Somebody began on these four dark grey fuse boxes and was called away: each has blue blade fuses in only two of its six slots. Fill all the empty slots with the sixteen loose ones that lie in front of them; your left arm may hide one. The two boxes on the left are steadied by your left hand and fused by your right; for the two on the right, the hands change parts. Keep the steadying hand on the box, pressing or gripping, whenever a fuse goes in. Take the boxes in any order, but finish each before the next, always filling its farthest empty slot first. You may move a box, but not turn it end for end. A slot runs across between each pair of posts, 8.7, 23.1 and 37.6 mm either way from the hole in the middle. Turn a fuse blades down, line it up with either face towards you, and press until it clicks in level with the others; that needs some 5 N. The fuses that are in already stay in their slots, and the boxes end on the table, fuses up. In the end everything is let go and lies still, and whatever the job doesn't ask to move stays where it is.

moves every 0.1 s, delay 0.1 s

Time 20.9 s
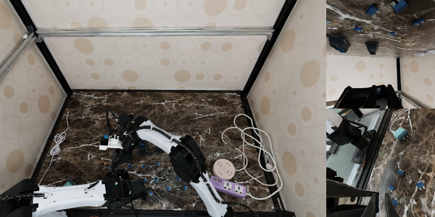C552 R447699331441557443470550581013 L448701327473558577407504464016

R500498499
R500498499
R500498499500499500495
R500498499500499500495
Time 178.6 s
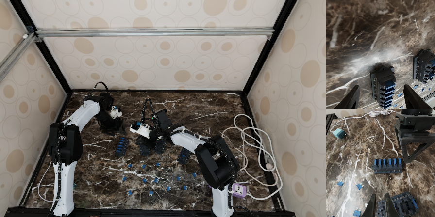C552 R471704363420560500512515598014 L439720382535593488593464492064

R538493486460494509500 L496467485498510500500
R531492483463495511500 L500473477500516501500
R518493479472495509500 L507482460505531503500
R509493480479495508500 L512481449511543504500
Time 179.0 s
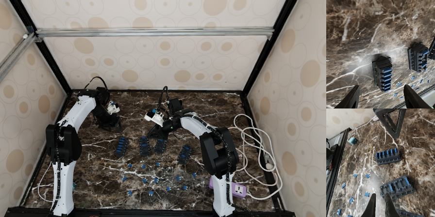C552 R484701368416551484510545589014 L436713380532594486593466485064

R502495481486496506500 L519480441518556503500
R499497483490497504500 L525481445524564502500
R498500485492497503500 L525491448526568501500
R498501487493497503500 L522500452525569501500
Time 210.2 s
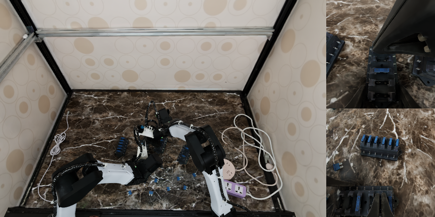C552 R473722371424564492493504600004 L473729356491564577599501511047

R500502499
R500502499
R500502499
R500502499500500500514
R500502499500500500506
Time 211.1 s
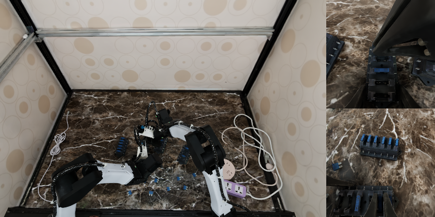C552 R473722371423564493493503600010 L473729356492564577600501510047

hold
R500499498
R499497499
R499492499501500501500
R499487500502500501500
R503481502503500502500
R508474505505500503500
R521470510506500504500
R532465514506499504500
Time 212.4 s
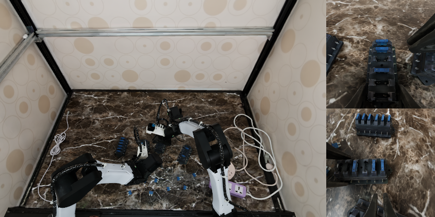C552 R489724374427568494498506600010 L474729356493564577600500510047

R503454510510494511500 L498501500
R495455509510495511500 L498501500
R491456510510495511500 L498501500
R490456511510496511500 L498501500
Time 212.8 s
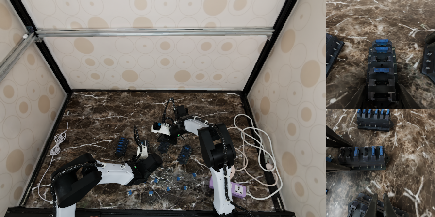C552 R494723375427568493496506600010 L473728356492563577599500510047

R490456512510496511500 L499502500
R489456512510497511500 L499502499
R491460511509497510500
R493471507507498508500
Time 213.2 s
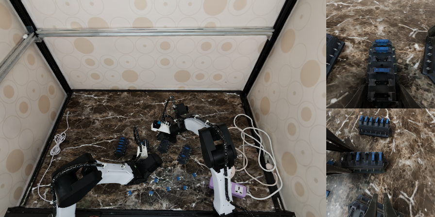C552 R493718376424565495494501600010 L473728356492563577599500510047

R496487504503499505500
R500500501
R501505500
R501506500
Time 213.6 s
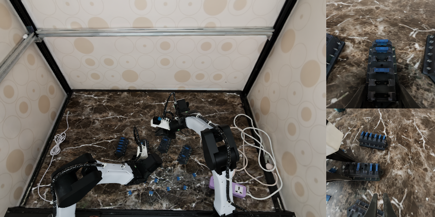C552 R491711377420560496492496600010 L473728356492563577599501510047

R501506500
R501506499
R501506499
R501506498
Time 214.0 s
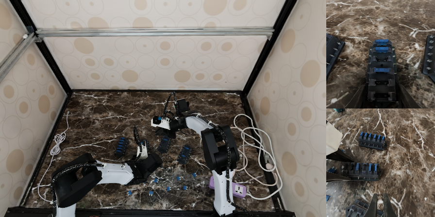C552 R491711378420560497493495600010 L473728356492563577599501510047

R501506498
R501506498
R501506498
R501505499
R500504500
R500504500
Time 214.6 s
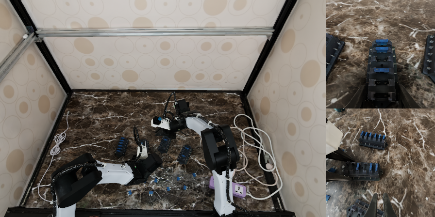C552 R491711378420560497493496600010 L473728356492563577599501510047

R500504500
R500504500
R500503500
hold
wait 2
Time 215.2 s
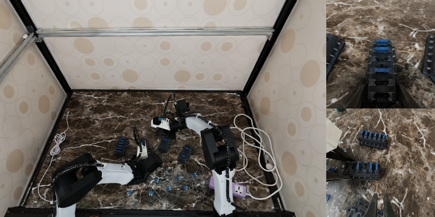C552 R491712377420560496493496600010 L473728356492563577599501510047

R500501500500500499506 L500501500500500500519
R500500500500500499506 L500501500500500500519
L500501500500500500513
hold
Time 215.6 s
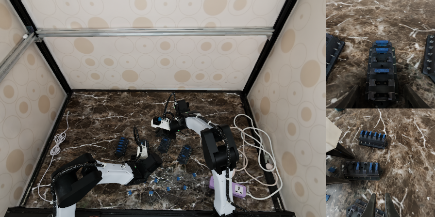C552 R492712378420560496493496600015 L473728356492563577599501510064

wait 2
L500499498
R500498499 L500496496
R500495497497500500500 L500491491
R499492496495500500500 L500487487
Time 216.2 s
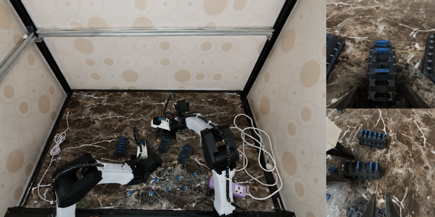C552 R492712377421561496493497600015 L473728356491563577599501511064

R498488494492500500500 L501481482
R497484493490501500500 L500474481
R497483491488501500500 L495465483496497497500
R497484487486501500500 L490460485490495497500
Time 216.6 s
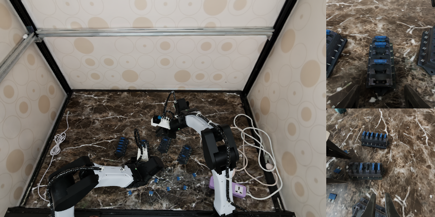C552 R492710376422562493494504600015 L474725351491564577600502510064

R496483486485500500500 L482456489479491495500
R495483484484500500500 L479454490469488491500
R494482483484500501500 L469470489459483487500
R494482482483500501500 L460490482451480486500
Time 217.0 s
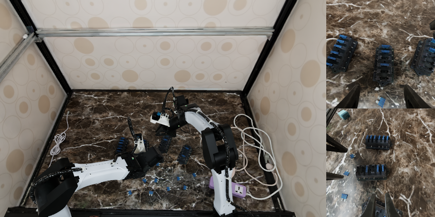C552 R492706375423563488496514599015 L471711352490575566598497519064

R494481482483500502500 L460520474448478485500
R494481483483501502500 L466538468447478483500
R495481482483501501500 L478548467455481484500
R494480481483501501500 L488546469463485485500
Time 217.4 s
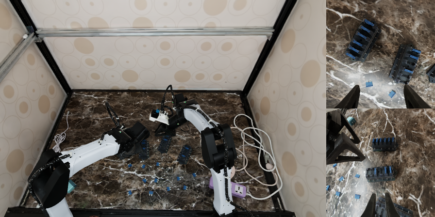C552 R492702372424563481498527596015 L458714353491596527589496545064

R494480482483500501500 L500530475477491488500
R494480482483501502500 L505520479485495491500
R495482483484501502500 L507515483490498494500
R495483483485501502500 L506513489493498495500
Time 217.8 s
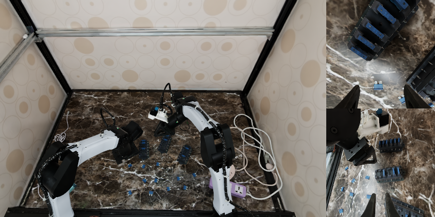C552 R491698369425561474500539592015 L455724349497600506584499555064

R495485487489500502500 L505511490494499496500
R494488489491500503500 L503510490495499497500
R495491492494500503500 L503506490495499497500
R495492493495500503500 L503504490495499497500
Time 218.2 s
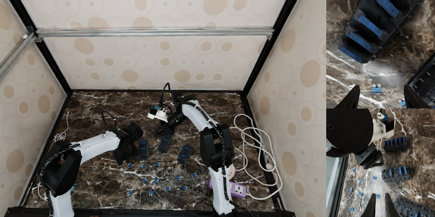C552 R491696366426560470502547588015 L456727349498600505583499555064

R495492494496499503500 L503503490495499497500
R495492495497499504500 L502503490495499497500
R496493496498499503500 L502503489495499498500
R497495497 L502502489495499498500
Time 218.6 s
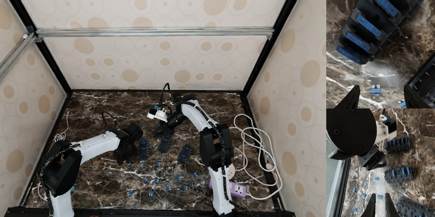C552 R490695365425558468501549587015 L456727349499600505583498555064

R499497499 L502501491496499498500
R499498500 L500501493496499499500
L499501494
L499500496
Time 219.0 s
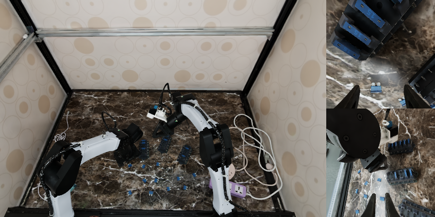C552 R490694365424557467501551586015 L457728347501600502583498556064

L498500498
hold
hold
hold
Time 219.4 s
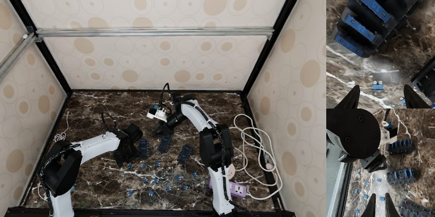C552 R490694365424557467500550586015 L456728346501600501583499556064

hold
hold
L501501499500503501494
L501503497500505501494
L499506496499504502489
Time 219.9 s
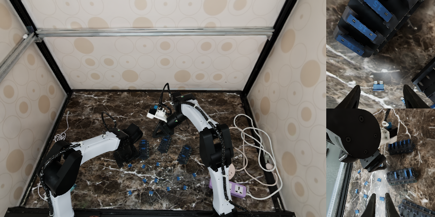C552 R490694365424557467500550586015 L456728346501600500583499556061

L498508496498503502489
L497511495498503503489
L497512494497503503489
L497510495498503502489
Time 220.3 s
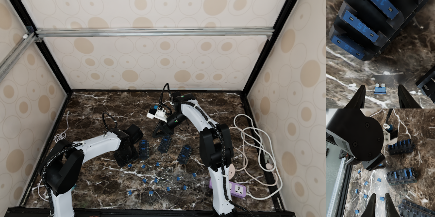C552 R490694365424557467500550586015 L456730345499600498583502556045

L498508496499503502491
L499505497499503501495
L499504498
L499504498
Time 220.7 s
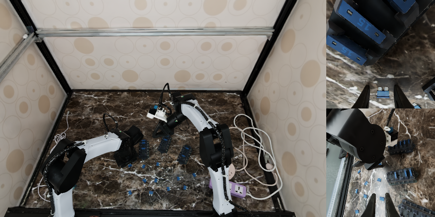C552 R490694365424557467500550586015 L455731344498600497583503555035

L499504498
L499504498
L499504498
L499504498
L499503498
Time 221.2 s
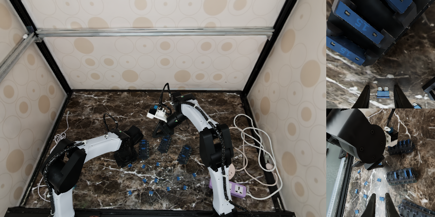C552 R490694365424557467500550587015 L455731344498600497584503554034

L499503498
L499503498
L499503498
L500503498
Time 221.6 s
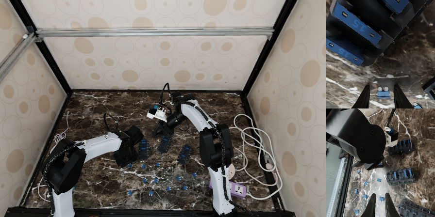C552 R490694365424557467500550587015 L455731344498600497585503553034

L499503498
L499503498500500501494
L500503498500500501494
L499503498499499501489
L497503497499499501489
L496503496498499502489
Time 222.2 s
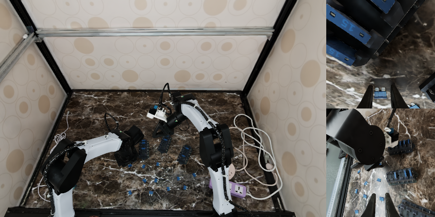C552 R490694365424557467500550587015 L456732345499600498585502553023

L495503496498499502489
L495503496498499502491
L495503496498499502493
L495503496498499502495
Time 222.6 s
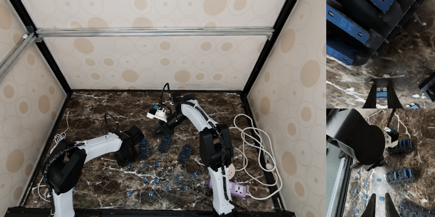C552 R490694365425557467500550587015 L456732345499600498585502553016

L495503496498499502495
L495501496498499502504
L495499496
L495495496
L495491496
L495486496498500502500
L495482496499501502500
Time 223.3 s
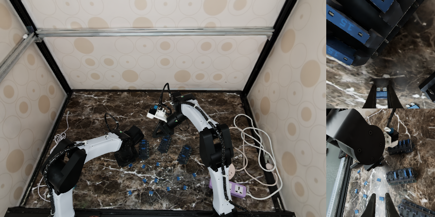C552 R490694365425557467500550587015 L456732345499600498585502553016

L497477495501513505500
L500472497504524506500
L503467497507542510500
L505462499510556513500
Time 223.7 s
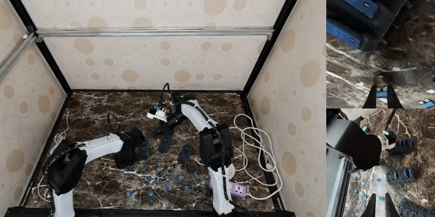C552 R490694365425557467500550587015 L454731340491599494591510540016

L505458501510567516500
L504454502510573518500
L503453503508575521500
L501454504507576524500
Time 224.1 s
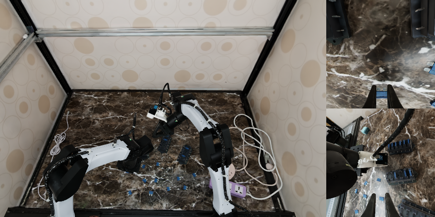C552 R490694365425557467500550587015 L456727336476597507594525476016

L500455503506575527500
L499456502505574530500
R498500498 L498457500504573533500
R496500496500499500500 L499456500503571536500
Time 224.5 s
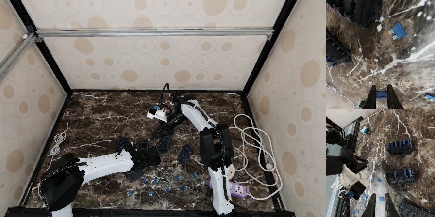C552 R490694365425557467500550587015 L458720333466589529543542420016

R487500485499495500500 L501456501503569538500
R479500474499492500500 L502455501503567540500
R469500460499487500500 L502455501504565543500
R463500450499484500500 L502455501505562544500
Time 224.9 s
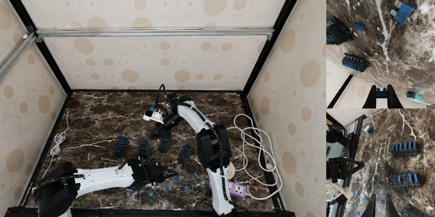C552 R485695361427557463495550587015 L459714329464577552464540416016

R460498447500483500500 L503457502506554541500
R461496446500483501500 L504459503507546537500
R467496454500486501500 L505464506507532525500
R472496461500488501500 L505468507507521515500
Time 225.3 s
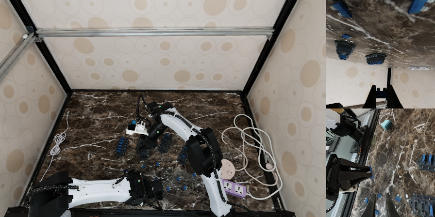C552 R470695344436557449478551583015 L459708326468564570414510451016

R483496476500493501500 L505473509507511505500
R490496487500496501500 L505475508507506500500
R496496498 L505477507506503496500
R499496502 L505478506506501494500
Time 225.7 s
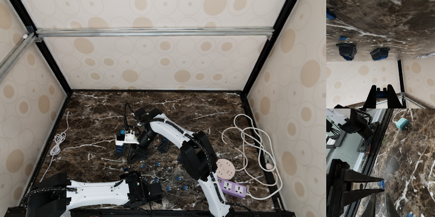C552 R464695334441557442469550581015 L459706326469560574407498463016

R500497502 L506478506506501493500
L505479506506500493500
L505481505505500494500
L504487504504500496500
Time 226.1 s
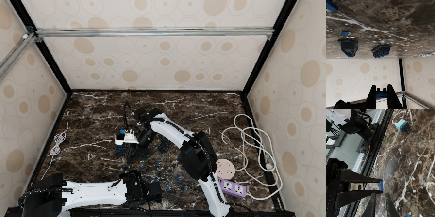C552 R463695335441557443469549581015 L459703327471558576407501464016

L504493503502500498500
L503496502
L503498501
hold
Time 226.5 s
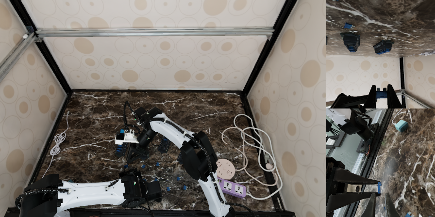C552 R463694335441557443469549581015 L460701328473557577407504464016

hold
hold
hold
hold
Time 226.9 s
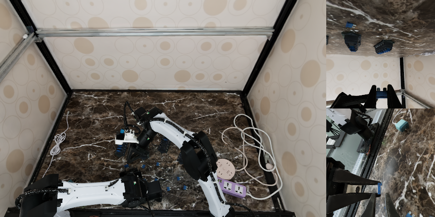C552 R463694335441557443469550581015 L460701328473557578407504464016

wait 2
R497502497
R495503495500500499500
R491506491
R488509488501499498500
R489511486502498499500
